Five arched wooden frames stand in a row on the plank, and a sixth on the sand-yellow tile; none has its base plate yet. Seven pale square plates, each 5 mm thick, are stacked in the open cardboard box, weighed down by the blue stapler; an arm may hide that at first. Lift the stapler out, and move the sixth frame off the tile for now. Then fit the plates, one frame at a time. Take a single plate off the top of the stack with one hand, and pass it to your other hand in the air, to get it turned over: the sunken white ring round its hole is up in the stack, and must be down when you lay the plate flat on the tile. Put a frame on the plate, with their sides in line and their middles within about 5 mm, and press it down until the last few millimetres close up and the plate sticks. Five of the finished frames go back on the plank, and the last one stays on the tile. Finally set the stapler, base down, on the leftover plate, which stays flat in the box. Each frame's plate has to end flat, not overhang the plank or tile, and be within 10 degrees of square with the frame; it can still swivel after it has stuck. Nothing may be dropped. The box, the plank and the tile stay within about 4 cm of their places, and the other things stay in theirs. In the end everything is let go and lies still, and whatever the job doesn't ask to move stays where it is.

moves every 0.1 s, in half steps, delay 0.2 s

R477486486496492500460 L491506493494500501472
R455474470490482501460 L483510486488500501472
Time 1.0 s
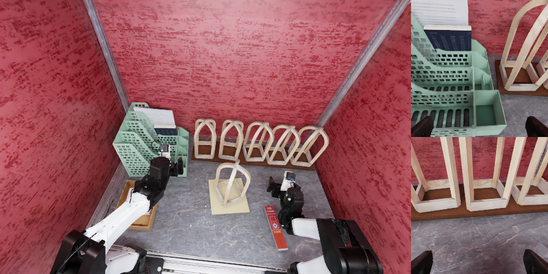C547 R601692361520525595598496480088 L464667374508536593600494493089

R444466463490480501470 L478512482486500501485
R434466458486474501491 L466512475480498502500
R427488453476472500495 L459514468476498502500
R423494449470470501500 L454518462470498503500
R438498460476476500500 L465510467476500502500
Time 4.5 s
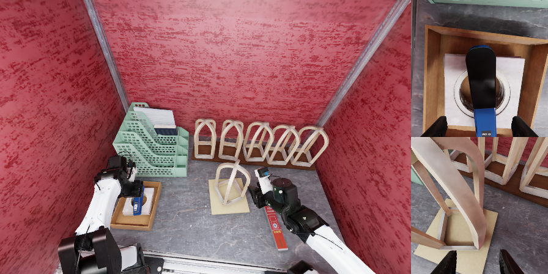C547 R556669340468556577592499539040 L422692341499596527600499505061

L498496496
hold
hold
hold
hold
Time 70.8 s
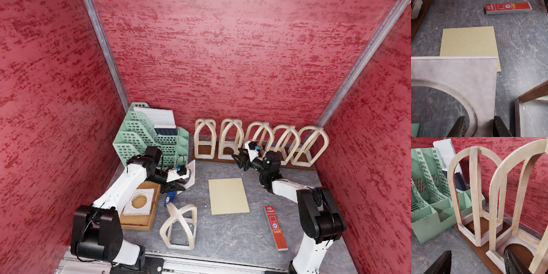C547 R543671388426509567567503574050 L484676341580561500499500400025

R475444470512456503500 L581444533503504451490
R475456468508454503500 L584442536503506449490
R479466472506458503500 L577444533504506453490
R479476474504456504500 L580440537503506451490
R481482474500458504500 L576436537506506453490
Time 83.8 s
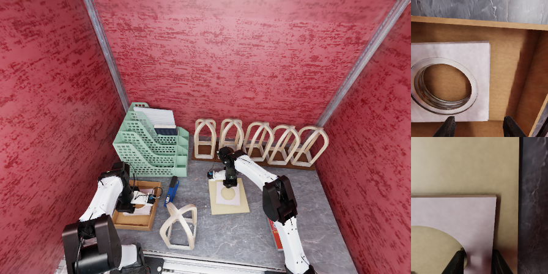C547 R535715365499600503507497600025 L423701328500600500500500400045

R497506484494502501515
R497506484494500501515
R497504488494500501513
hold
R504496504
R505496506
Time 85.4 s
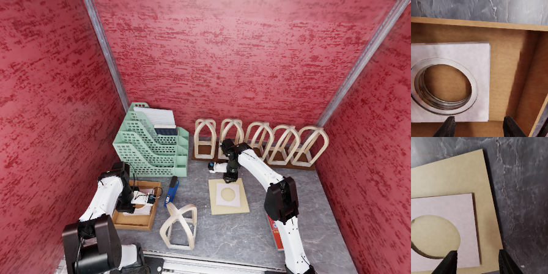C547 R533704368488599504517498598039 L423701328501600500500500400045

R464460550525540548500
R463456556529542548500
R462454562533542547500
R460450568537542547500
R462450570539542547500
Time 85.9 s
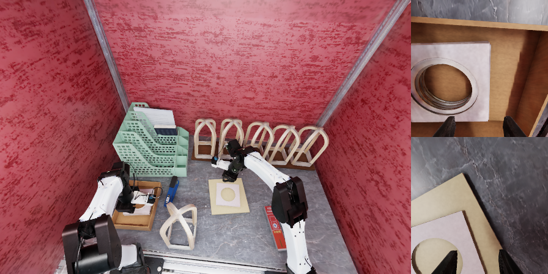C547 R531704371469594512541502591039 L423701328500600500500500400045

R465446572541542546500
R465442576545542546500
R465436578548544544500
R465432578552544543500
R467426579554546541500
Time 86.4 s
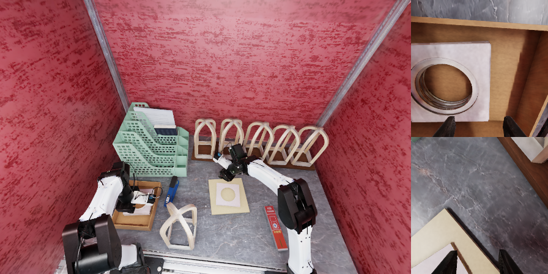C547 R527705377457584532562502579039 L423701328500600500500500400045

R465422578558544539500
R463418576560544537500
R467414575561546534500
R473412575561548534500
R477416573563548532500
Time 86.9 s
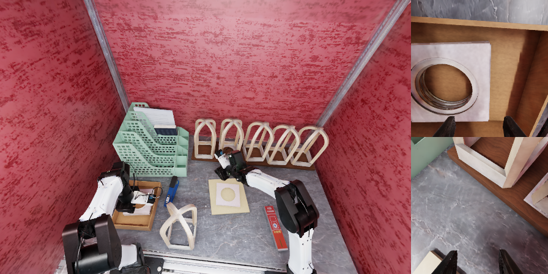C547 R523705385455568558579500561039 L423701328501600500500500400045

R482430568561548530500
R488450561555548525500
R493462551548544522500
R498460542544540520500
R503452532538530517500
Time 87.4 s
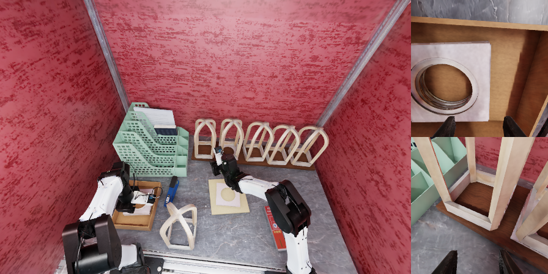C547 R517698395463543582591497542039 L423701328501600500500500400045

R503444532538528517500
R501444530538526517500
R495448531538526517500
R490454527538526515500
R494452523532522515500
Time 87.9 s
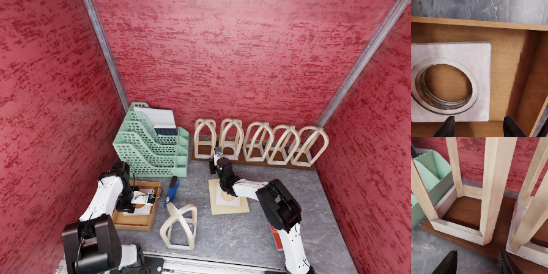C547 R517697399474530592596495528039 L423701328500600500500500400045

R500450516527518513500
R505450512523514512500
R505454510521512512500
R501460506517510510500
R501464506517508510500
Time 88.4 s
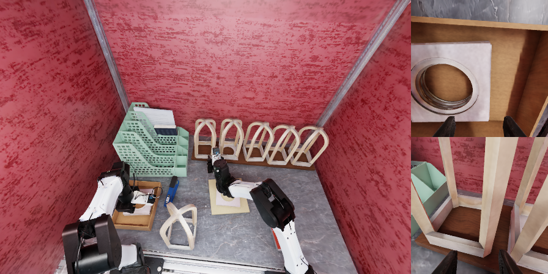C547 R516696401480523595598495521039 L423701328500600500500500400045

R498468504515506509500
R498474502513504509500
R498482502509502505500
R498488502
hold
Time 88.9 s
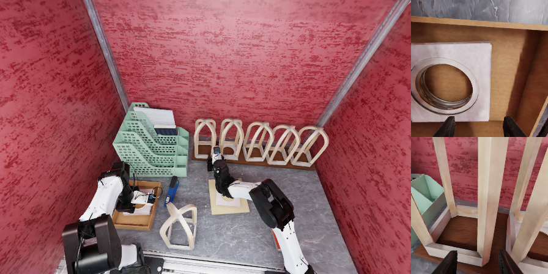C547 R516692402484516597598497517039 L423701328500600500500500400045

hold
R498504500
R500504498
R500504498
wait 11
R502506518498508500500
R503510532498516500500
R504510540498518500500
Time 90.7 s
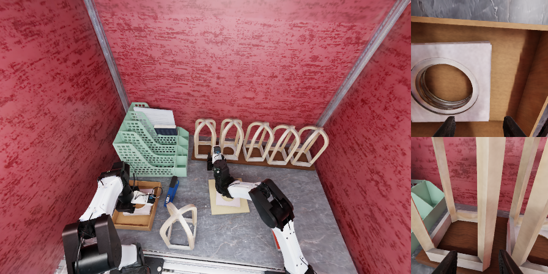C547 R516691402484514598599498517039 L423701328500600500500500400045

R508512537498520500500
R511512531498520500500
R511510529498518500500
R510510525498518500500
R510508523498516500500
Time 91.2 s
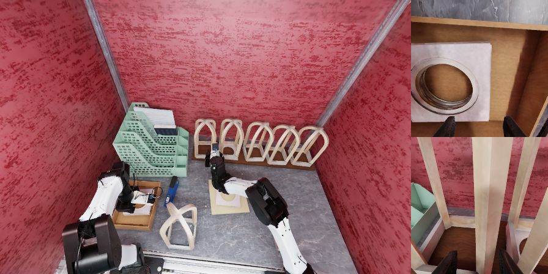C547 R515692408491514599600498509039 L423701328500600500500500400045

R510508523498516500500
R510508521498514500500
R510508519498514500500
R509508513498510500500
R509508507500508500500
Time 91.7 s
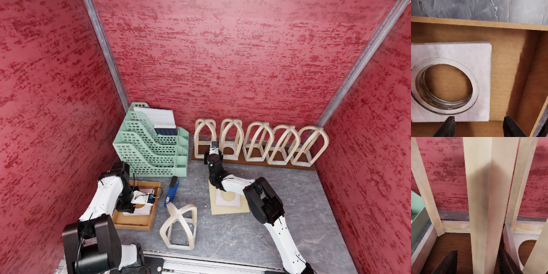C547 R516693412498514599600498502039 L423701328500600500500500400045

R509506505500506500500
R509506505
R507506505
R506504503
R504500504
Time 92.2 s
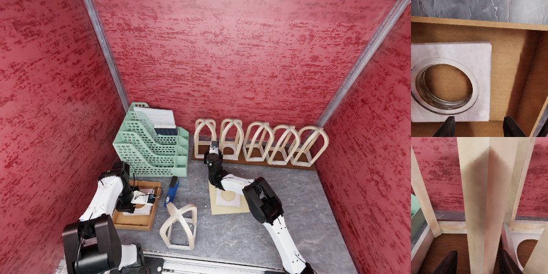C547 R516694413500515599600498500039 L423701328500600500500500400045

R504496502
R502494502
R502496502
hold
R500498502500500500461
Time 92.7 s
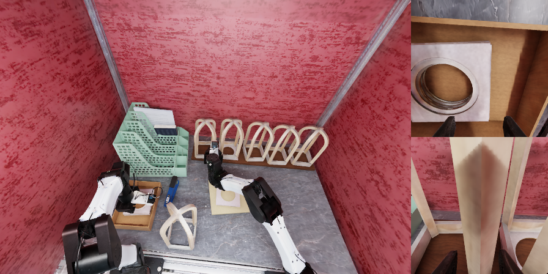C547 R517694413502515599600498498039 L423701328500600500500500400045

R502498502500500500461
R500500500500500500481
R500500500500500500481
R500500500500500500481
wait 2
R501478490
R502454480500504500490
R500442454500506500490
R499430430500508502490
R496424420502506502490
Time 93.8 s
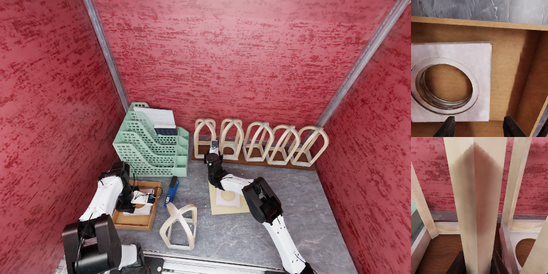C547 R517694413503515599600498498021 L423701328500600500500500400045

R490424413505504506490
R489426409509504507490
R493426406511506511490
R493426406513506513490
R493424406513506515490
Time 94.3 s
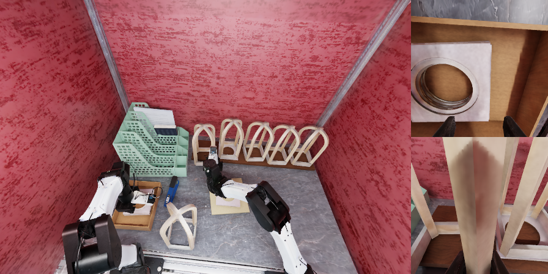C547 R516691397505520598600493496021 L423701328500600500500500400045

R497424408515506515490
R511422409516506517490
R524422409518506516490
R534420416518506518490
R550418429520506522490
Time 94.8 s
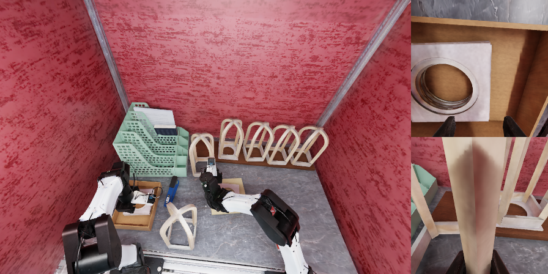C547 R514690379505522597599490497021 L423701328500600500500500400045

R563418440520504524490
R571424445520504524490
R571428445520504524490
R569432445520502522490
R567434445520502522490
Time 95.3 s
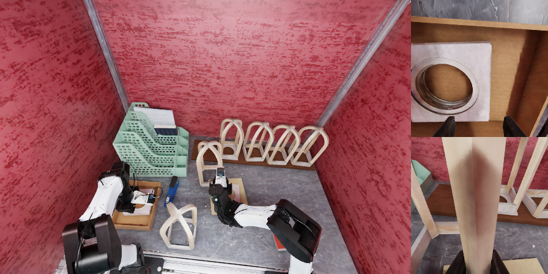C547 R524688365506522597599489497021 L423701328500600500500500400045

R563436440518502522490
R558440436518502520490
R556444432518504520490
R546456433516504519490
R537466440516506519490
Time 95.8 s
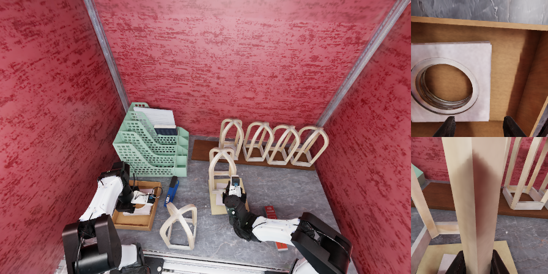C547 R539686352505521598600491496021 L423701328500600500500500400045

R534472451514506517490
R525472466514506517490
R520476476514506517490
R514480483514506519490
R513482487514506519490
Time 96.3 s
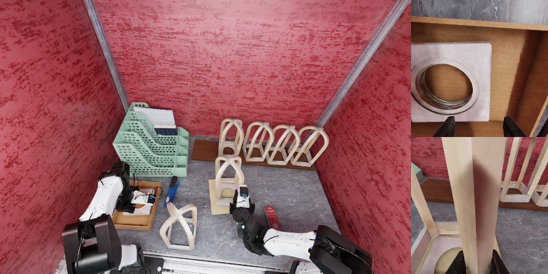C547 R544686342506520598600491496021 L423701328500600500500500400045

R511484489514504517490
R509486491514504517490
R507490491511504515490
R505492493511504513490
R505492493511504515490
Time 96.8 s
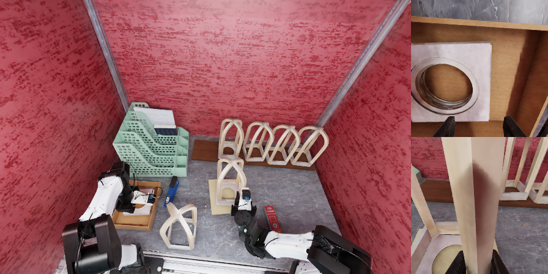C547 R546688341506518598600493495021 L423701328500600500500500400045

R505492493511504515490
R505486493511502513490
R505480493509502513490
R505478493509502513490
R503480494509502513490
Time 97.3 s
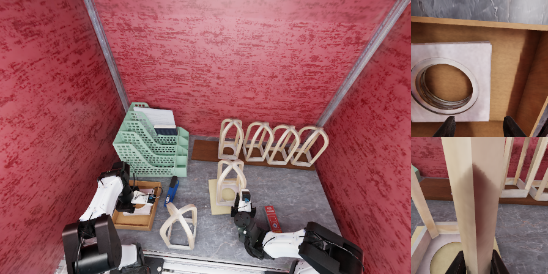C547 R546691341507518598600494494021 L423701328500600500500500400045

R503480494509502511490
R504480496509502511490
R502480498507502509490
R502482500505502508490
R500486500505502506490
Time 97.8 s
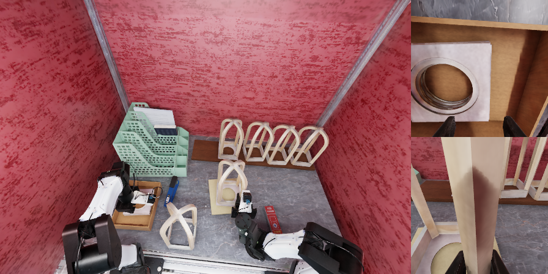C547 R547690340506516599600496494021 L423701328500600500500500400045

R500494500
hold
R498504500
R500506500
R498506500
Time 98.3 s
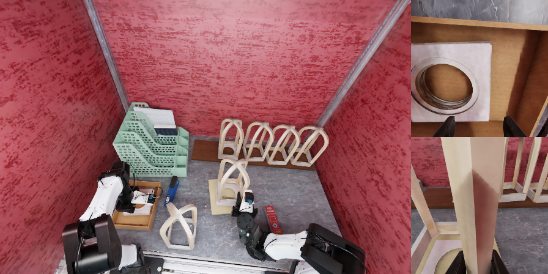C547 R547687340507513599600501493021 L423701328500600500500500400045

R500506500
R500506500
R500506500
R500506500
R500506500
R500506500
R500504500
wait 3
R500512500
R502520500496502498490
R502524500
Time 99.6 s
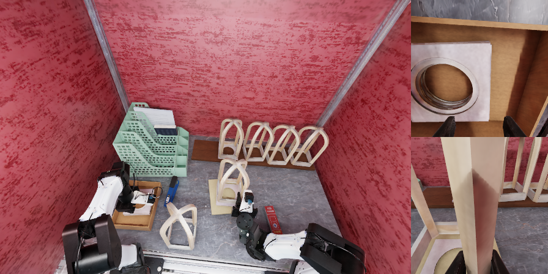C547 R547688340507513599600500493021 L423701328500600500500500400045

R502518500
R502516500
R502512500
R502508500505500506490
R502510500503500506490
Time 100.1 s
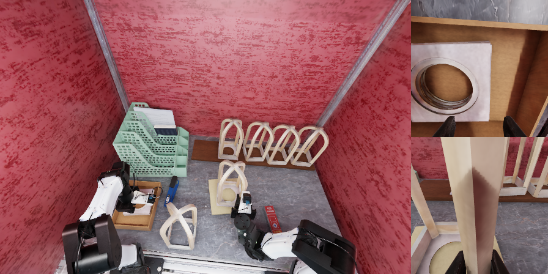C547 R547693340508516598600497492021 L423701328500600500500500400045

R502512500
R500512500
R504526496493498493490
R507542491486496481490
R511556487481494474490
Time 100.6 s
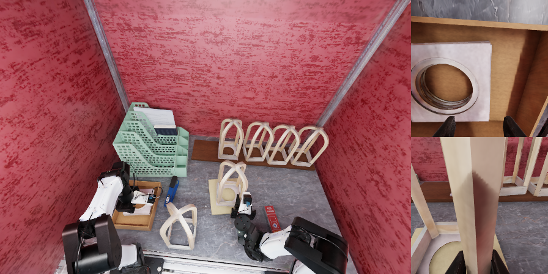C547 R547694340508514599600500492021 L423701328500600500500500400045

R514570483475492464490
R514566483477492466490
R515564485477492466490
R515564485477494466490
R515564485477494466490
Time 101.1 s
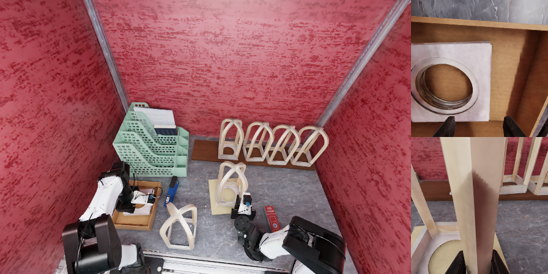C547 R547695340508515599600499492021 L423701328500600500500500400045

R511550487481496474490
R507538491486496481490
R505526493491496487490
R502512498495498494490
R500486502505500508490
R496458504512502519490
R496440504509502515490
R498422502507502511490
R500426500502500504490
R498446500495498494490
R498478500493498491490
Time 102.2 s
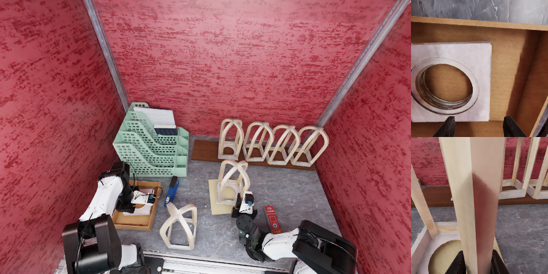C547 R548690340508513599600502492021 L423701328500600500500500400045

R498496500493498491490
R494496501495498494490
R492488503
R490482505
R490476505505498506490
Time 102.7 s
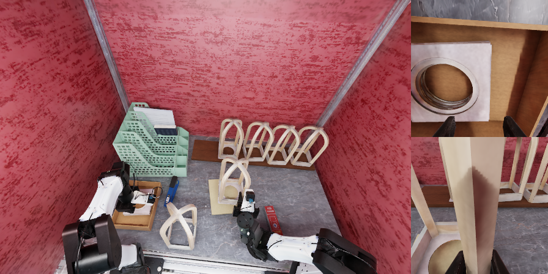C547 R549686339509516598600497491021 L423701328500600500500500400045

R490476505505498508490
R492480503505498506490
R496488502
R498496500
hold
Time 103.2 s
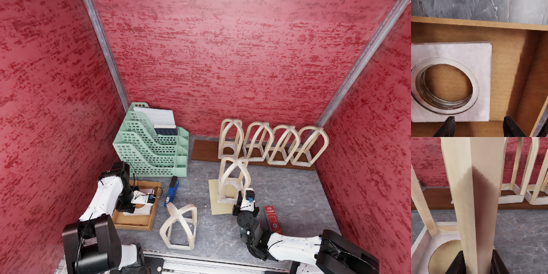C547 R548684340508515599600499492021 L423701328500600500500500400045

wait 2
R489498511 L502516498
R476498522 L504534498500496500500
R456496542 L504544498
R443504556 L504548498
R443508560 L502540504
R443508560 L502528504
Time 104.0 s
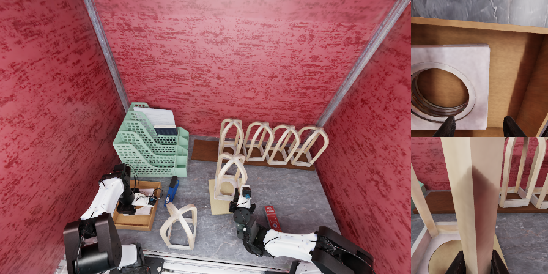C547 R542682343507514599600500493021 L423705327501600499501499400045

R446508563 L500518504
R449512561 L502512502
R450516563496502496490 L502512500
R452522565493502495490 L504514496
R456526562493502493490 L504514496
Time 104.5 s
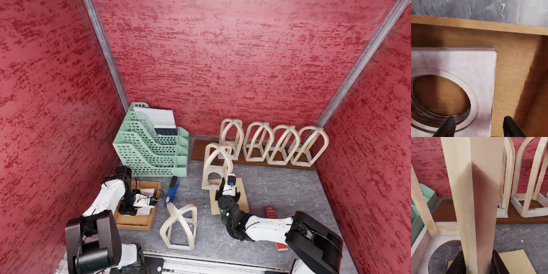C547 R528679355505512599600503494021 L423709328500600501502501400045

R460528570493502491490 L504512496
R467532573493502491490 L504512496
R475534571491502491490 L504512496
R485534576491502491490 L504512496
R490536581491500491490 L504512496
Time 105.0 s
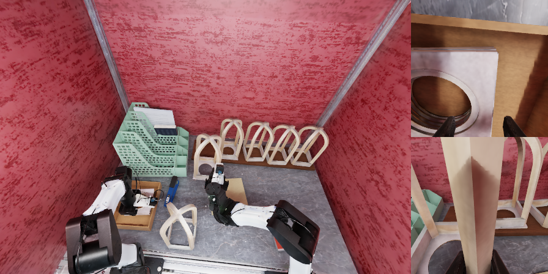C547 R517678368506512599600504494021 L423710328500600501502501400045

R495536573493500491490 L502508498
R501540576493500491490 L500506500
R505542580491500491490 L500506500
R505538570493500493490 L500506498
R509538575493500493490 L502506498
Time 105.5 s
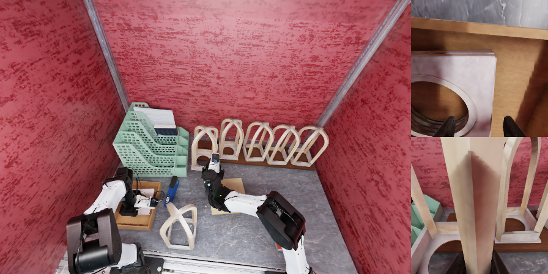C547 R515678382507512599600503493021 L423711328500600500502500400045

R511540579493498493490 L502506498
R507540570493498495490 L500504498
R509540571491498495490 L500506498
R509540570491498495490 L500506498
R507538570493498495490 L500506498
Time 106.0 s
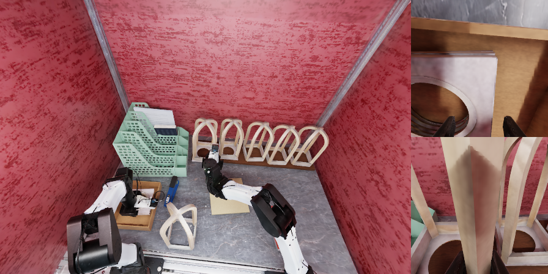C547 R516679396507512599600503492021 L423712328500600500502500400045

R509540549493498495490 L500504500
R510544541491500493490
R508544537491500493490
R506538540493500495490 L500504498
R509536535494500497490
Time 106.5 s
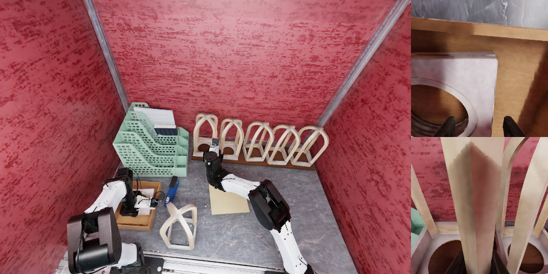C547 R516680406507512599600502493021 L423712328500600500502500400045

R513538531494500497490
R513538531494500497490
R511538529494500497490
R509538529494500497490
R511536527494500497490
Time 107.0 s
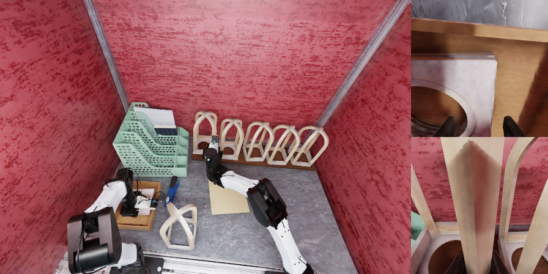C547 R516680411506513599600502493021 L423713327500600500502500400045

R510536521494500497490
R511536515496502496490
R511536511496502496490
R509536511496502496490
R509534511
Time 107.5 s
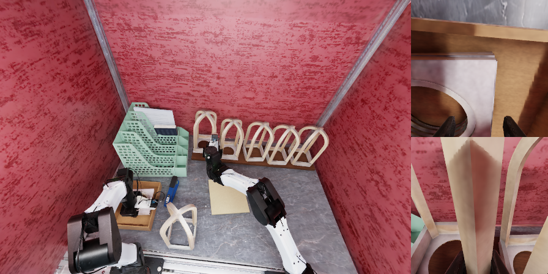C547 R516681413506513599600501494021 L423713327500600500502500400045

R509534511
R511530509
R509518505
R504504504
R500494500
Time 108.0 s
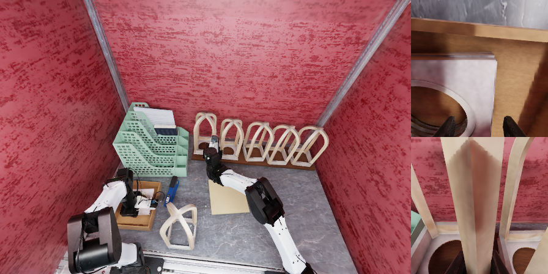C547 R517685414507515599600499493021 L423713327500600500502500400045

R496494500
R496494500
R496494498
R498496498
hold
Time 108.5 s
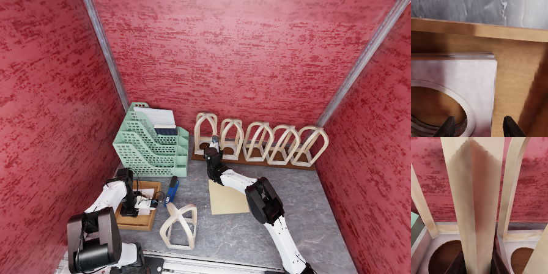C547 R517686415507515599600499493021 L423713327500600500502500400045

hold
R500510500
R500520500
R502528500
R500528500
R500532498
R502532498
R502534498
R502536498
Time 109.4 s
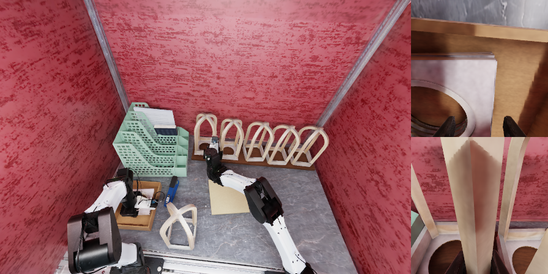C547 R517687415507515599600500493021 L423713327500600500502500400045

R504540498
R504538496
R504532496
R503526494
R504524496
